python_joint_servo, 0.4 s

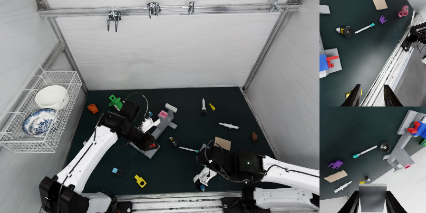R joints 69 60 56 -59 30 -87, 160 -114 189, 60 19 -78, 34 81 47, 39. L joints -27 76 75 -70 34 13, 204 102 228, 0 -62 -78, -71 -55 44, 37. Camera -129 82 875, 64 -2 -77, -4 -100 -1
right.servo_j([1.212, 1.039, 0.969, -1.027, 0.516, -1.521])
right.gripper.move(0.039)
left.servo_j([-0.464, 1.323, 1.312, -1.214, 0.597, 0.228])
left.gripper.move(0.037)

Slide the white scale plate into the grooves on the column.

right.servo_j([1.316, 1.145, 0.924, -0.695, 0.689, -1.698])
right.gripper.move(0.026)
left.servo_j([-0.492, 1.375, 1.309, -1.168, 0.728, 0.297])
left.gripper.move(0.036)
